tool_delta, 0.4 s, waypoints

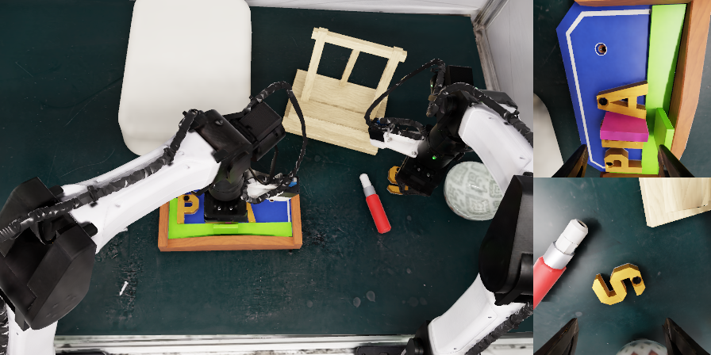R 333 802 350, 0 100 2, 52 -1 85, 76. L -13 781 280, 4 100 5, 1 5 -100, 63. Camera 860, 6 92 38, 100 -7 0

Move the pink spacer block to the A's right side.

R504499517495502454501 L500500500500500500501
